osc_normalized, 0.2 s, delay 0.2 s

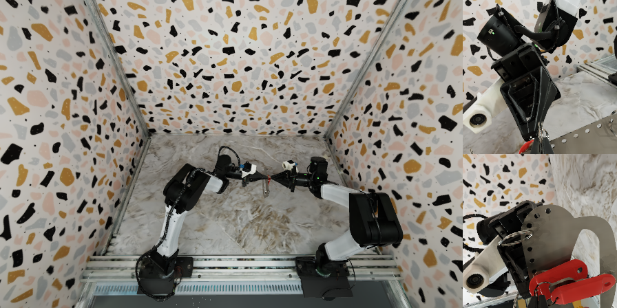R 313 -131 175, 18 97 -13, -23 -9 -97, 2. L 309 -88 182, -23 -97 6, -93 20 -29, 2. Camera -144 77 874, 64 -3 -76, -1 -100 3

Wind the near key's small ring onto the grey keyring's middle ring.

[0.002, 0.001, -0.001, 0.000, 0.000, 0.000, 1.00, 0.002, -0.001, 0.003, 0.013, -0.001, 0.007, 1.00]
